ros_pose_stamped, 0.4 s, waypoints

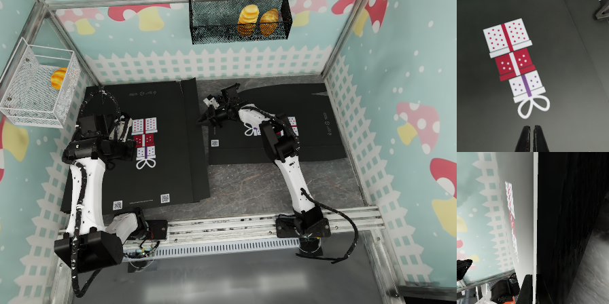R 439 97 67, -14 92 -36, 5 -35 -93, 2. L 249 317 198, 51 -13 -85, -23 -97 1, 0. Camera -166 -7 965, 46 -2 -89, -2 -100 1
right_pose: {position: {x: 0.4394, y: 0.0974, z: 0.0669}, orientation: {x: -0.821, y: -0.061, z: 0.045, w: 0.565}}
right_gripper: {position: 0.0016}
left_pose: {position: {x: 0.2494, y: 0.3172, z: 0.1983}, orientation: {x: 0.955, y: -0.109, z: 0.272, w: 0.035}}
left_gripper: {position: 0.0000}

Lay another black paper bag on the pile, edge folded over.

right_pose: {position: {x: 0.4255, y: 0.0587, z: 0.0722}, orientation: {x: -0.856, y: -0.018, z: 0.032, w: 0.516}}
right_gripper: {position: 0.0000}
left_pose: {position: {x: 0.2493, y: 0.3169, z: 0.1984}, orientation: {x: 0.955, y: -0.109, z: 0.272, w: 0.035}}
left_gripper: {position: 0.0004}
